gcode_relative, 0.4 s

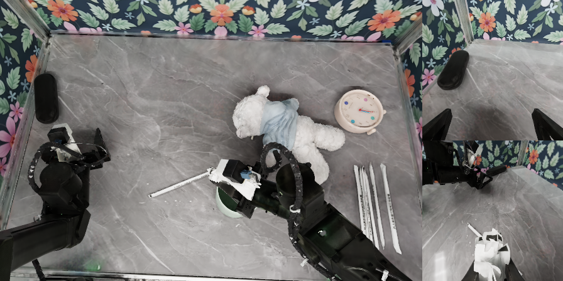R 263 -9 182, 36 85 -40, 92 -39 -1, 22. L 374 354 90, 92 26 -29, 25 -97 -6, 96. Camera 156 0 762, 31 2 -95, 4 -100 -1

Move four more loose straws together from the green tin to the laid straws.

T1 G91 G1 X0.7 Y0.9 Z5.1 A0.0 B0.0 C0.0 S19.1
